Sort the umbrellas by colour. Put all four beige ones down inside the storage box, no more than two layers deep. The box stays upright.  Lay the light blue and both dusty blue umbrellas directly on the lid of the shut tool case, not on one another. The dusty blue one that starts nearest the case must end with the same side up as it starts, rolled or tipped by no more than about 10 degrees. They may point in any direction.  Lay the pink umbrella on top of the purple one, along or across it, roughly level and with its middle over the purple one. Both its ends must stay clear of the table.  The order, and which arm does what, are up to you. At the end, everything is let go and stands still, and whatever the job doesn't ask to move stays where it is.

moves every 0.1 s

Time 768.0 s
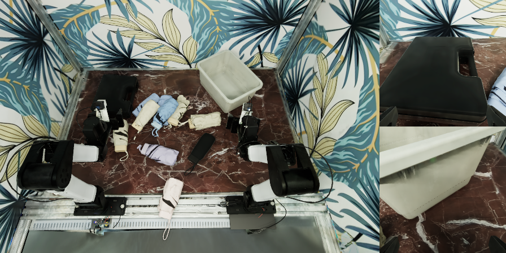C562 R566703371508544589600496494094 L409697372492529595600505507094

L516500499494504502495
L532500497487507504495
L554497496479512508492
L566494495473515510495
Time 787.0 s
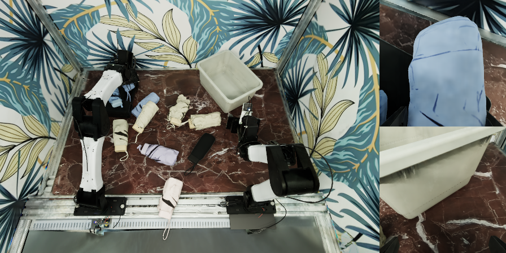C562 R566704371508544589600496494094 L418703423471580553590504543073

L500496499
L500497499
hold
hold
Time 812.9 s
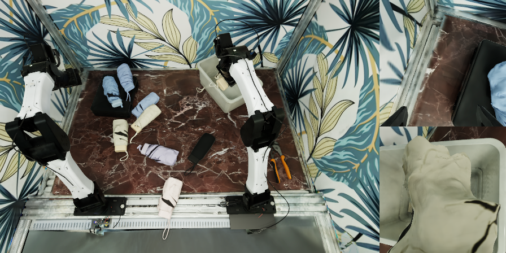C562 R552670400529582549559524423053 L370673393478582553594504534073

R524512541510508503490
R515511532509506503490
R508518521502503501490
R506528513496501499490
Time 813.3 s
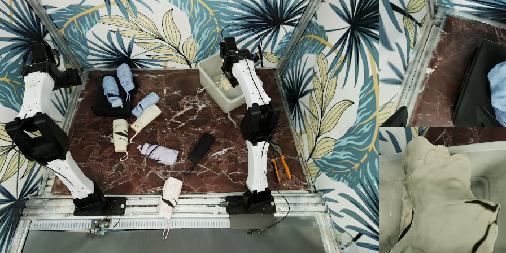C562 R557682407531584545555522420053 L370673393478582553594504534073

R505542506490500497490
R508552498486500495490
R509554494486500495490
R510552494488500495490
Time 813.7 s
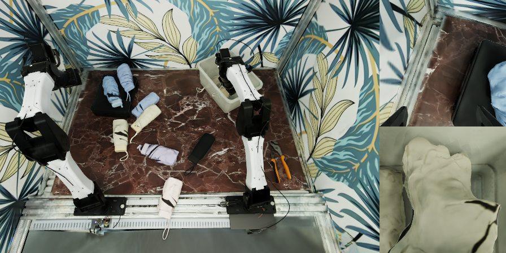C562 R558702406534589530556506417053 L370673393478582553594504534073

R509546494490500496490
R508542496492499496490
R507529499495500497490
R506518501498500497490
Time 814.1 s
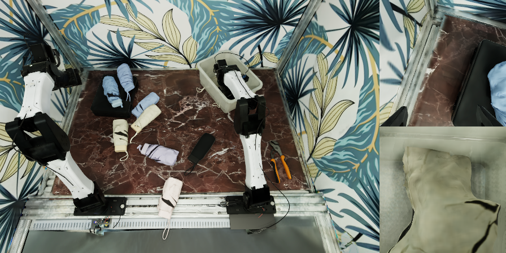C562 R560717403537591519557494418053 L370673393478582553594504534073

R504505503
R503499503
R504499502
R504499502
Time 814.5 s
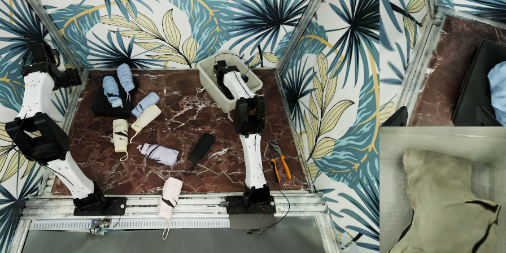C562 R560718403537591519557495418053 L370673393478582553594504534073

R504499501501500498518
R504499501500500498518
R504499500500500498516
R503499500
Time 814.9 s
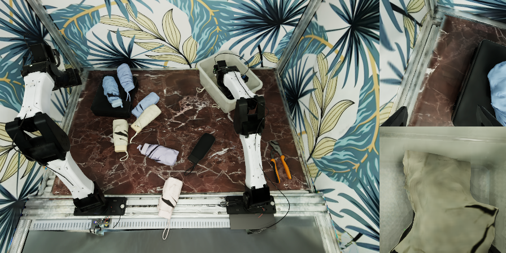C562 R560718404538590520557494418069 L370673393478582553594504534073

R502499500
hold
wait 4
R499485500504500501500
R498470501508500502500
